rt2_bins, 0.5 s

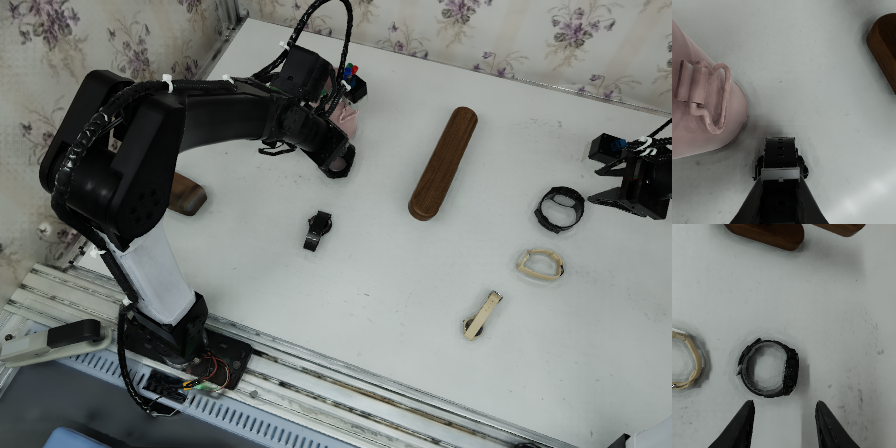R 424 -234 118, 26 53 -81, 96 -2 29, 44. L 400 194 68, 50 -28 -82, -50 -87 0, 22. Camera -100 14 714, 47 17 -87, 33 -94 -1

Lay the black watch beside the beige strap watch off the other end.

0 128 128 128 128 128 128 136 128 128 128 128 128 128 203
